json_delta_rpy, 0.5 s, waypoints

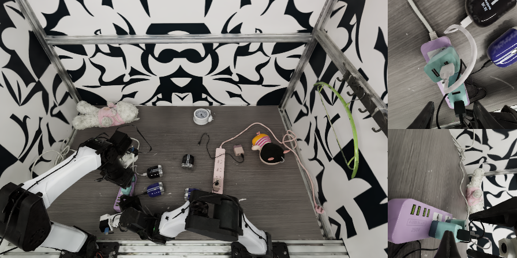R 177 203 80, 70 64 -32, 35 9 93, 0. L 231 209 105, 2 -2 -100, -42 -91 1, 46. Camera -132 -67 891, 63 0 -78, 0 -100 0

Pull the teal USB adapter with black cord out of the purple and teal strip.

{"right": {"position": {"x": 0.3, "y": 1.4, "z": -3.0}, "rotation": {"roll": -0.3, "pitch": 0.0, "yaw": 0.0}}, "left": {"position": {"x": 1.7, "y": -4.5, "z": 7.5}, "rotation": {"roll": -1.5, "pitch": -1.1, "yaw": 0.4}, "grip": 0.46}}
